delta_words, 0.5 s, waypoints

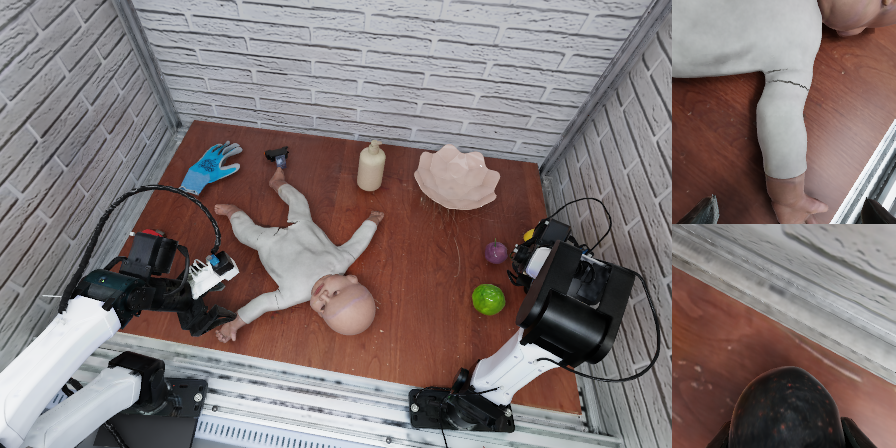R 508 816 382, 55 82 18, 33 -1 -94, 50. L -216 729 294, 59 78 22, 47 -11 -87, 73. Camera 846, 2 83 56, 100 -2 0

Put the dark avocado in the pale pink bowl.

R right 1 up 1 away 1 tipaway 0 close 8 L close 1
